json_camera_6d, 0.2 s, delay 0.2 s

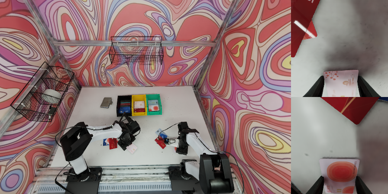R 236 357 863, 1 63 77, 26 -75 61, 53. L -122 331 882, 1 63 78, 66 -59 47, 53. Camera 908, 0 -63 -77
{"right": {"position": [0.236, 0.357, 0.863], "rotation": [-0.965, -0.201, 0.171, 0.264, -0.747, 0.610], "gripper": 0.053}, "left": {"position": [-0.122, 0.331, 0.882], "rotation": [-0.752, -0.507, 0.421, 0.659, -0.587, 0.471], "gripper": 0.053}}

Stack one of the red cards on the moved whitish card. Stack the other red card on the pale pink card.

{"right": {"position": [0.236, 0.357, 0.863], "rotation": [-0.965, -0.199, 0.173, 0.264, -0.741, 0.617], "gripper": 0.072}, "left": {"position": [-0.122, 0.331, 0.882], "rotation": [-0.752, -0.507, 0.421, 0.659, -0.587, 0.471], "gripper": 0.072}}
